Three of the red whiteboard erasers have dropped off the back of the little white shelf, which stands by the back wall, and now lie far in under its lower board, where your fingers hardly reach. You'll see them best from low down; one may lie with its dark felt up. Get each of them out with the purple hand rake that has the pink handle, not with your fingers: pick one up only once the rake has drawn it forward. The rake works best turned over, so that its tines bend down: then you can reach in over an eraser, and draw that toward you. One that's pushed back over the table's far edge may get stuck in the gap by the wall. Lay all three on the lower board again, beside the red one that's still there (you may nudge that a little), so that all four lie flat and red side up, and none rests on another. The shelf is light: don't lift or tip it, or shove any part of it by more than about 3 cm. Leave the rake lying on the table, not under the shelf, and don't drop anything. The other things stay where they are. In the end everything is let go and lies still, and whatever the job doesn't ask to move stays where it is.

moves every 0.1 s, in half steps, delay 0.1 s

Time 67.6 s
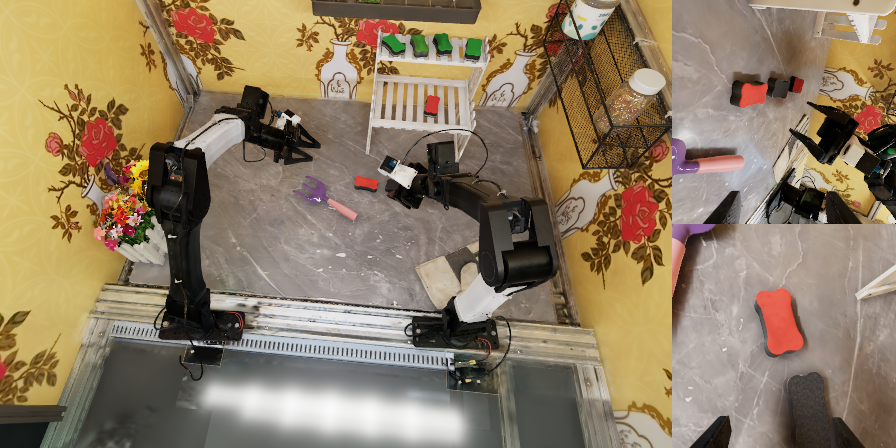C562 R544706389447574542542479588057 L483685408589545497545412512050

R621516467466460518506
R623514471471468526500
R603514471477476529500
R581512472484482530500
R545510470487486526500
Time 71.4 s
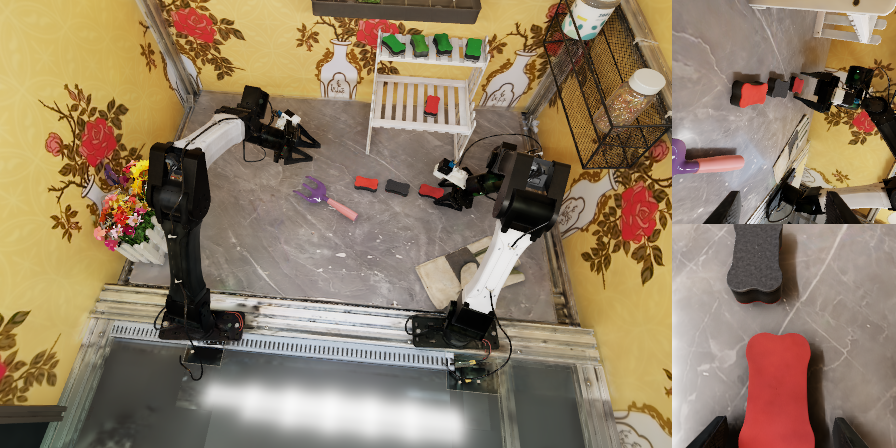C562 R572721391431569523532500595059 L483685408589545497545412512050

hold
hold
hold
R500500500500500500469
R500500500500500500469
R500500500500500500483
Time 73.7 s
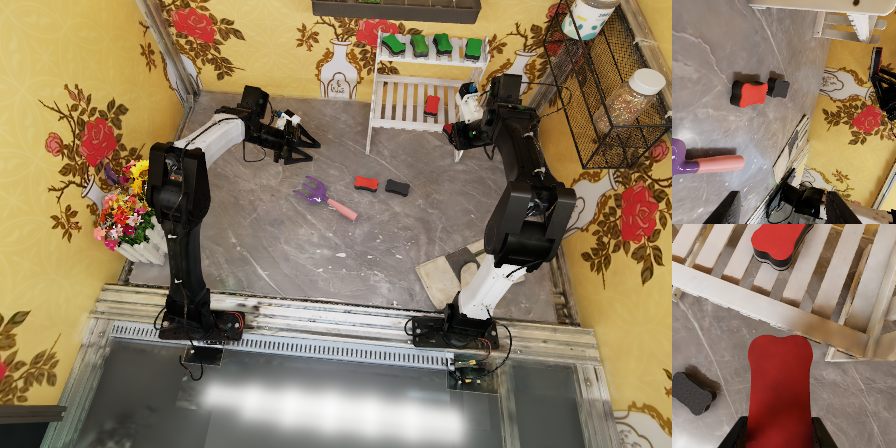C562 R575677411490578561599501514032 L483685408589545497545412512050

R538474612536584498500
R531502601530570498500
R527500575524550495500
R523482560523534493500
R524458545523524493500
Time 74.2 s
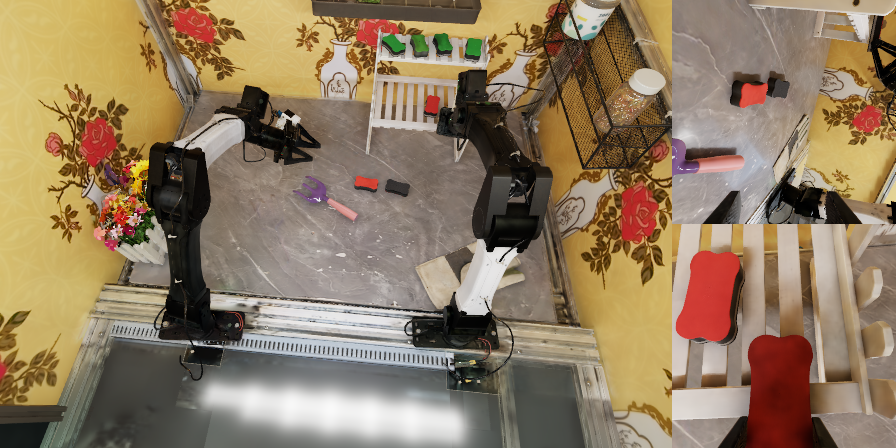C562 R574686425510577564598502481032 L483685408589545497545412512050

R525444539525518493500
R522444536523512491500
R522448532521510491500
R520450530521510491500
R520450530519508492500
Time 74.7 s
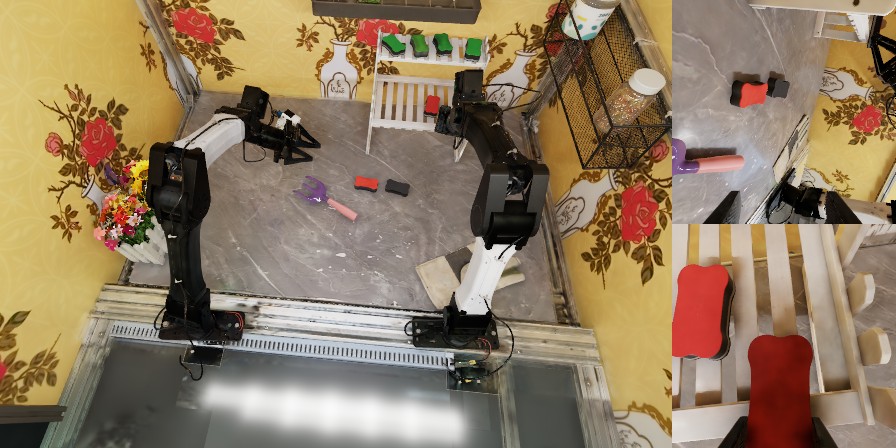C562 R574685427513574565597503477032 L483685408589545497545412512050

R517456526517508492500
R512470517511504495500
R507488507506504497500
hold
hold
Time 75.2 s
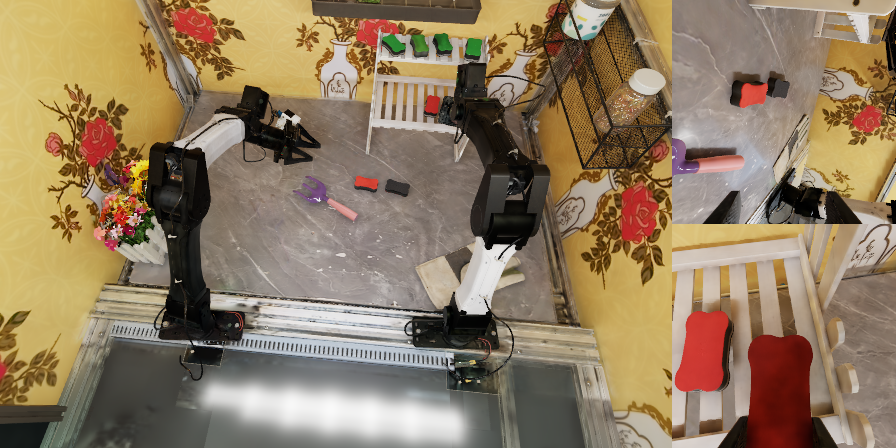C562 R577679430518568571596501474032 L483685408589545497545412512050

R500504498
R498504498
R498504498
R498504498
R498504498
R498504498
R500504498
R500504498
R501508526502498500500
R502514552504500500500
R502526564
R503534558
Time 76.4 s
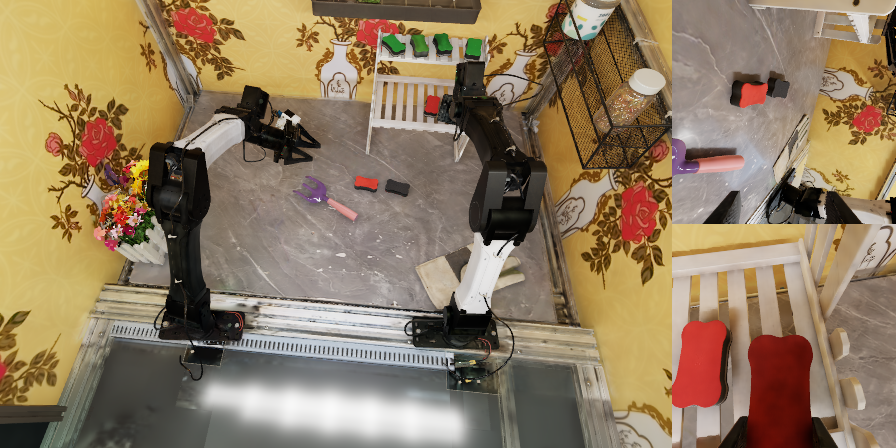C562 R577682436519568571596501473032 L483685408589545497545412512050

R501538528502500500500
R501536508500500500500
R500520502
R502516498
R502508500
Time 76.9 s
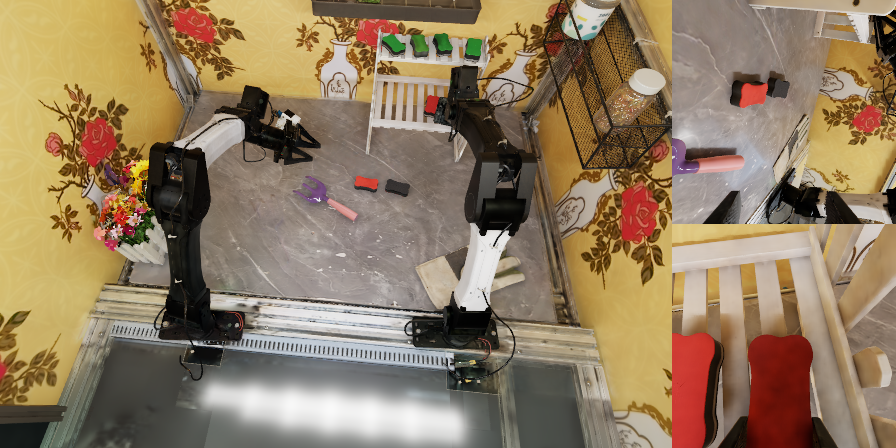C562 R577688439519569570596501473032 L483685408589545497545412512050

R502506500
R502506498
R502508498
R500506498
hold
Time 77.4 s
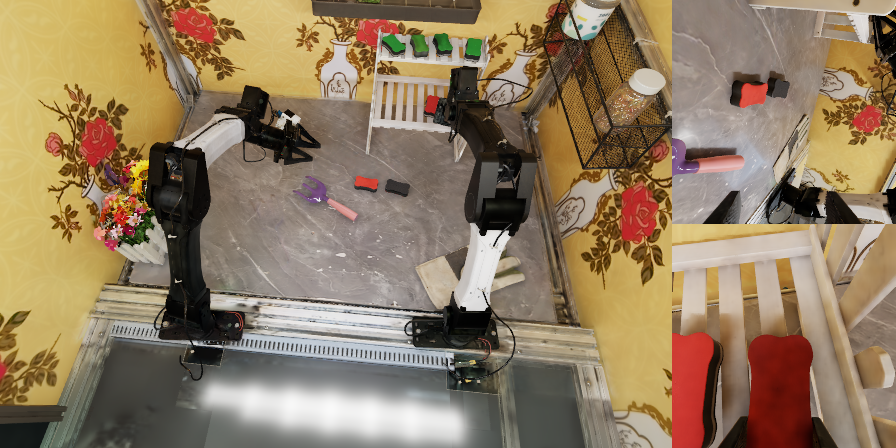C562 R577689439519569570596501473032 L483685408589545497545412512050

hold
hold
R502502500498500500521
R500502500498500500521
R500502500498500500513
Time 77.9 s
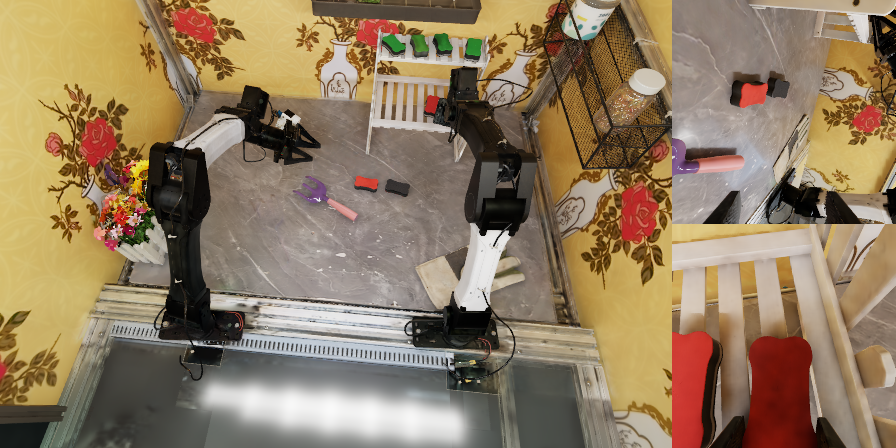C562 R577689439519568571596501473052 L483685408589545497545412512050

hold
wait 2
R490486481490490499500
R476470465482480500500
R461440446484458498500
R452412433487442496500
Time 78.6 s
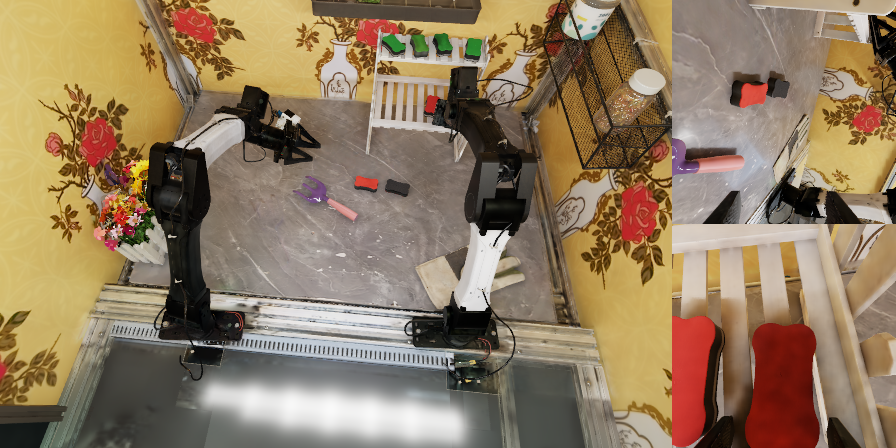C562 R575689436514574566598500479052 L483685408589545497545412512050

R444412408491422495500
R440418392493410495500
R440456384493402495506
R440494386491398495506
R433526395496394497505
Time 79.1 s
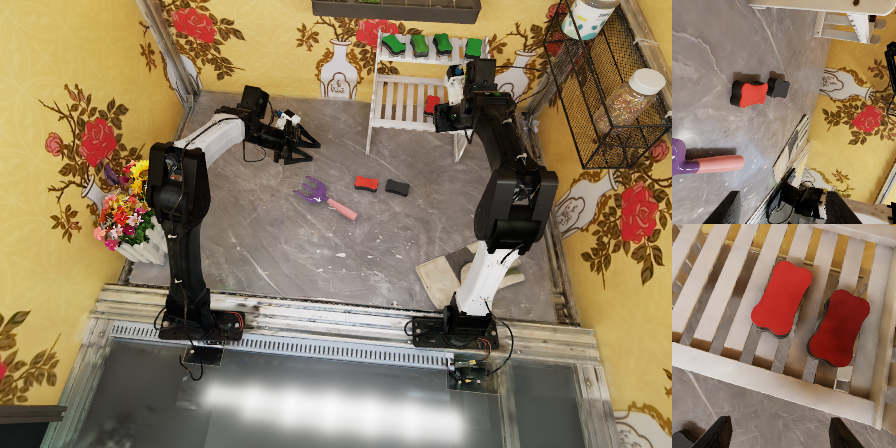C562 R567678418485577561596498527057 L483685408589545497545412512050

R430538404500392500500
R431542416513390504500
R433542428523390507500
R439560433526398513505
R444576438524406517505
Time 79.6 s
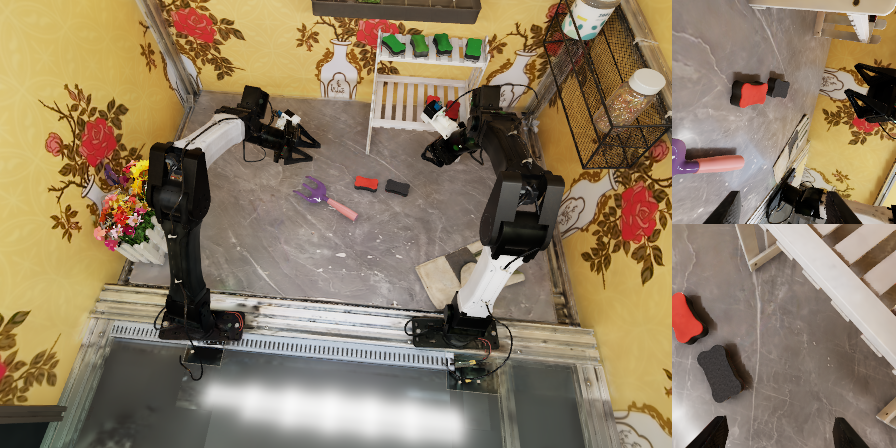C562 R559691403452577541564499577061 L483685408589545497545412512050

R453588447517422520505
R462596450511438521500
R473572457504458518500
R479544464502472514500
R485514478503484512500
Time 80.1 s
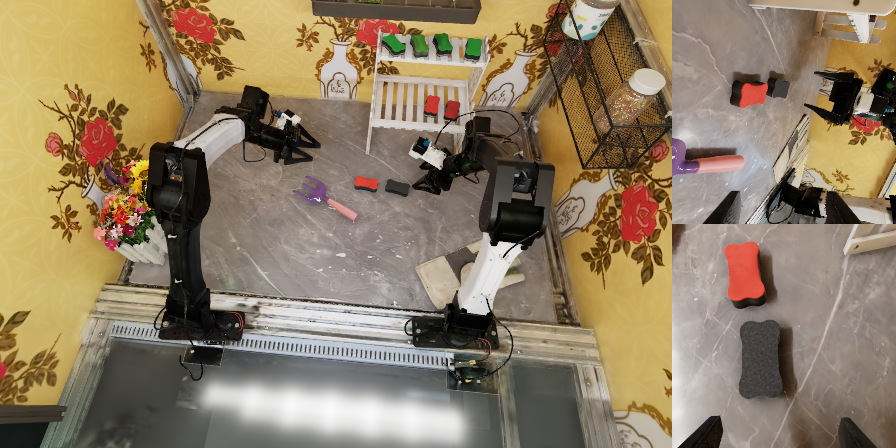C562 R555709396435572524535500594065 L483685408589545497545412512050

R488502481503490510500
R490500481499492510500
R492500481497494510500
R492498481497496510500
R492498483497496508500
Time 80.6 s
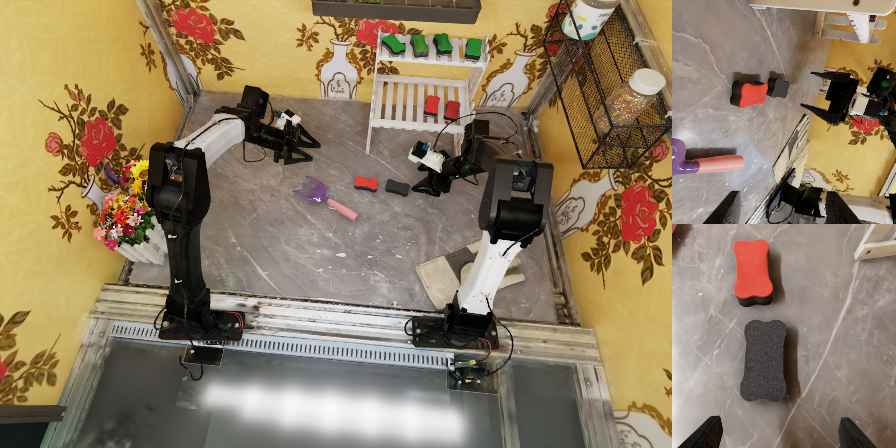C562 R555709396433571524531498595065 L483685408589545497545412512050

R492500483495496507500
R493498489497498504500
R495500491
R497500494
R500500496
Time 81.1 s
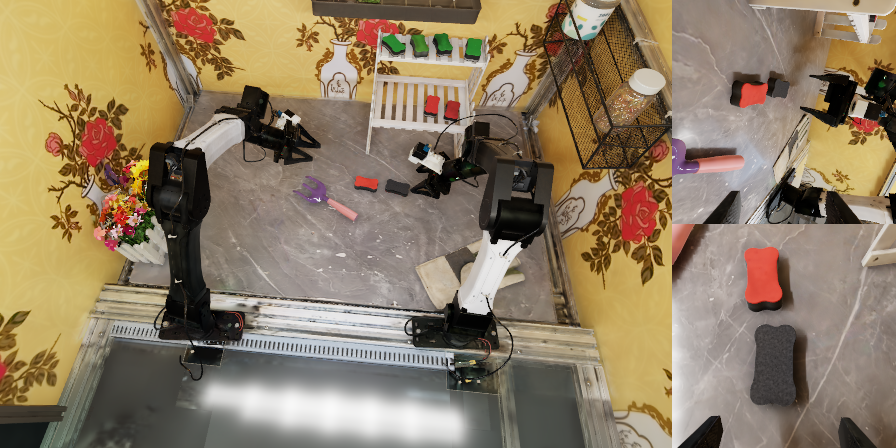C562 R554709394431569522530500595065 L483685408589545497545412512050

hold
hold
hold
R496520513504504500500
R489542524508508499500
R476556519506508499495
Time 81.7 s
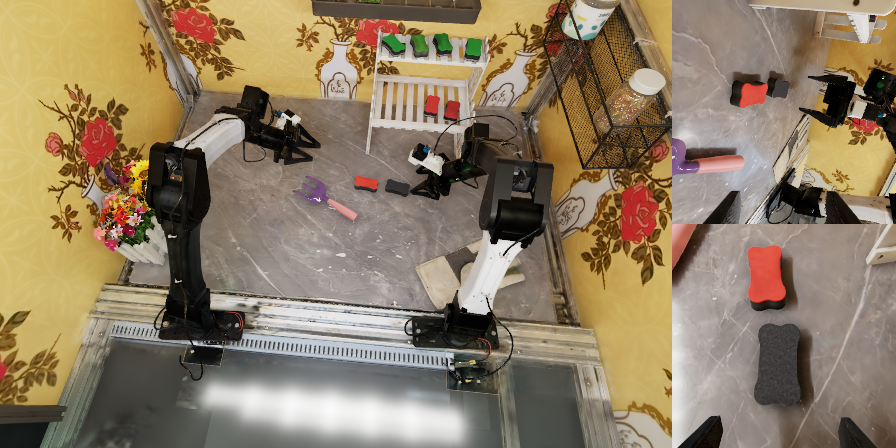C562 R554711394431569523531500595065 L483685408589545497545412512050

R470560520504506500495
R465550514502502498494
R467540512500498498500
R481526510
R491516509
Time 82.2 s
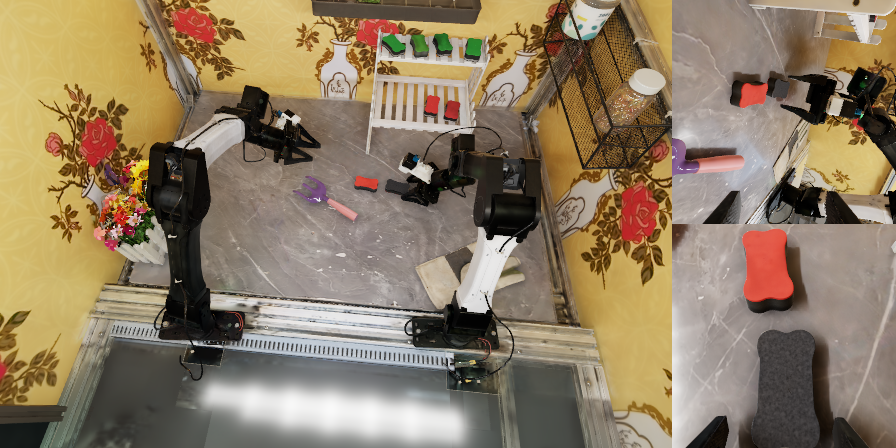C562 R547720394430568521531501595059 L483685408589545497545412512050

R499510510
R499508508
R499508508
R499508508
R499508506
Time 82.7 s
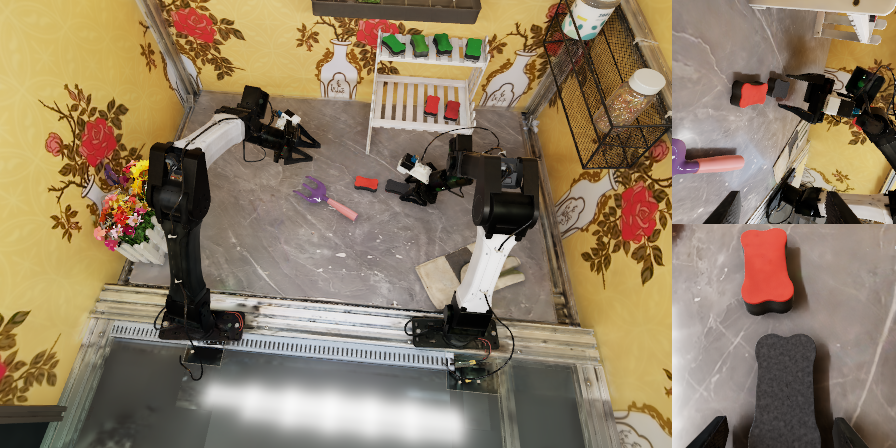C562 R547720394430568522531501595059 L483685408589545497545412512050

R500508504
R500504504
hold
hold
hold
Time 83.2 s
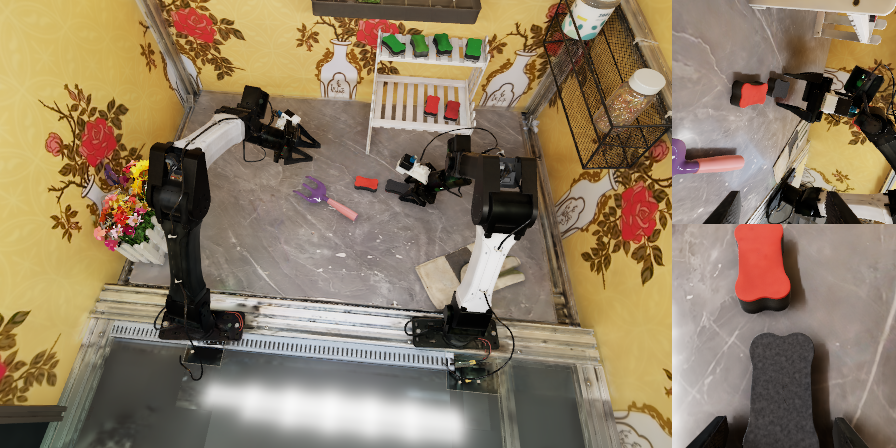C562 R547721395431569522532501595059 L483685408589545497545412512050

hold
R500498500500500500469
R500498500500500500469
R500498500500500500483
hold
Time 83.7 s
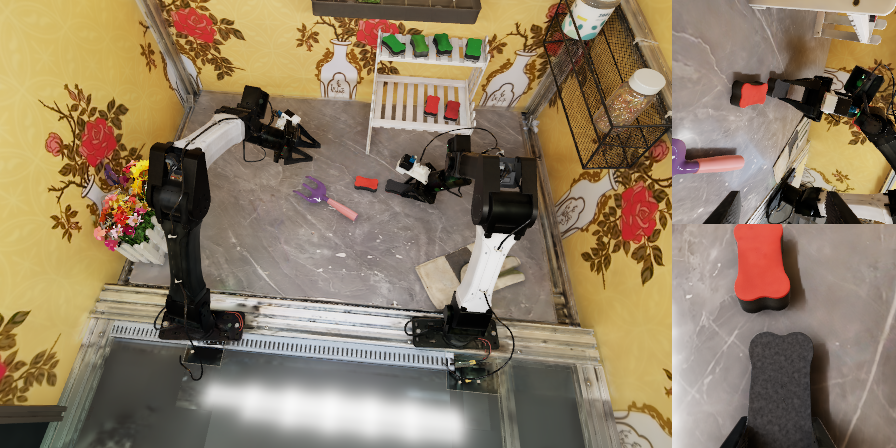C562 R547721395431569522532501595031 L483685408589545497545412512050

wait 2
R499492494496500500500 L517496526513496494500
R498486486492500501500 L538494550525492487500
R498470486494498501500 L556504550528492480500
R499456488498496500500 L573522535526496479500
R495442489502492502500 L577530521521498477500
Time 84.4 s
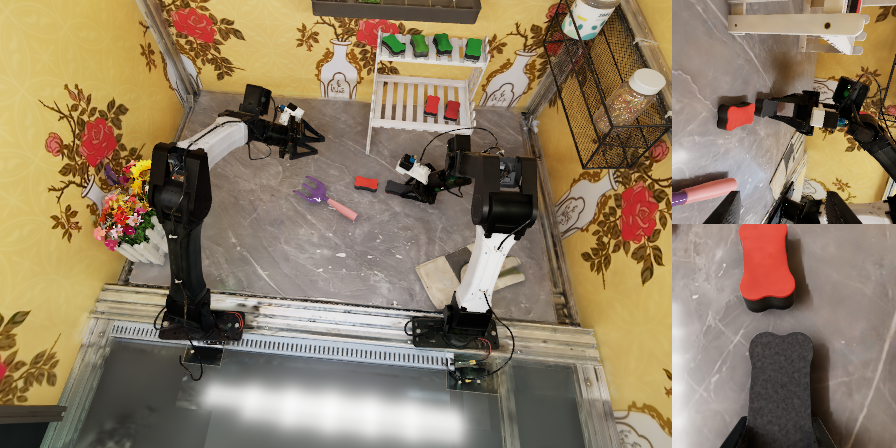C562 R547721393431570519532505595031 L489684413592539504539408502050

R493428489508488501500 L576528515519498475500
R486416488516480502500 L571516503519498472505
R480410484520472502500 L568506496520500469505
R475410479522466501500 L564496482522502467505
R471410477523464503500 L561490474522504467500
